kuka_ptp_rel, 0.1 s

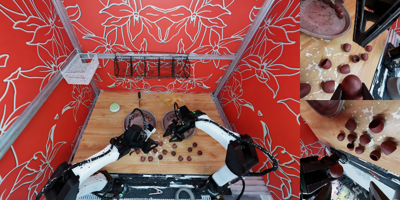R joints 27 95 72 -59 -48 42, 229 -49 149, -25 70 -66, -30 -71 -64, 51. L joints -39 68 36 -8 30 -12, 196 29 137, 19 -82 -55, -73 -49 48, 28. Camera -92 60 861, 66 0 -75, 1 -100 1

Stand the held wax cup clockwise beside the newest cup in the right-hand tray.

R: PTP_REL {A1 -0.07, A2 0.56, A3 -0.05, A4 0.03, A5 -1.05, A6 -1.09}
R: GRIP(52.3)
L: PTP_REL {A1 0.40, A2 1.04, A3 -0.16, A4 0.97, A5 1.42, A6 1.02}
L: GRIP(23.3)
